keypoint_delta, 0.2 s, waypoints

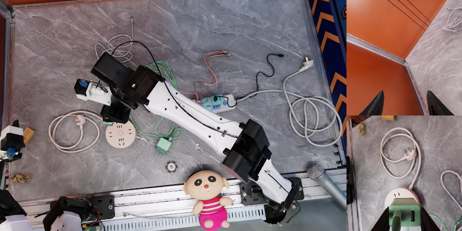R -186 637 127, -57 80 -18, 13 31 94, 39. L -418 535 85, -5 22 97, 56 81 -15, 59. Camera 768, 0 98 18, 100 0 0

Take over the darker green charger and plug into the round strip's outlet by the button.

R488505473523531555502495483 L501500500502505499495498500
